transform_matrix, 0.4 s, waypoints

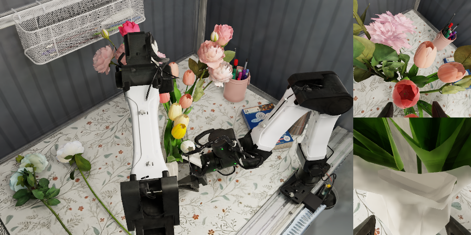R 269 25 97, 58 72 -38, 78 -62 1, 78. L 395 -44 337, 39 -66 -64, -71 -66 25, 43. Camera -115 385 891, 50 -48 -72, -69 -72 0
right matrix: 0.229 0.783 0.578 0.269 0.305 -0.622 0.722 0.025 0.924 0.011 -0.381 0.097; gripper: 0.078
left matrix: 0.584 -0.713 0.388 0.395 -0.359 -0.656 -0.664 -0.044 0.728 0.249 -0.639 0.337; gripper: 0.043

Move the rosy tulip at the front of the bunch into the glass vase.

right matrix: 0.180 0.781 0.598 0.242 0.227 -0.625 0.747 -0.018 0.957 0.002 -0.290 0.117; gripper: 0.090
left matrix: 0.540 -0.726 0.427 0.356 -0.334 -0.650 -0.683 0.023 0.772 0.226 -0.593 0.401; gripper: 0.044
